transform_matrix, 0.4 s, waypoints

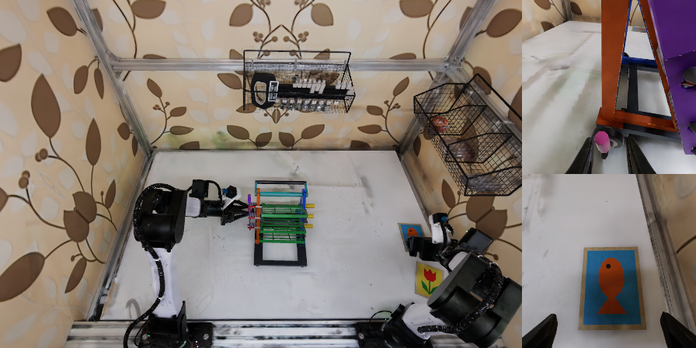R 265 -474 56, 69 -5 -72, -8 -100 -2, 93. L 394 122 52, 12 -95 -29, -99 -14 5, 29. Camera -130 63 898, 63 0 -77, 0 -100 0
right matrix: 0.718 -0.084 0.691 0.265 -0.071 -0.996 -0.047 -0.474 0.693 -0.015 -0.721 0.056; gripper: 0.093
left matrix: 0.088 -0.989 0.121 0.394 -0.282 -0.141 -0.949 0.122 0.956 0.049 -0.291 0.052; gripper: 0.029

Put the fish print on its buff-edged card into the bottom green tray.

left matrix: 0.090 -0.989 0.119 0.392 -0.281 -0.140 -0.949 0.169 0.955 0.052 -0.291 0.066; gripper: 0.030
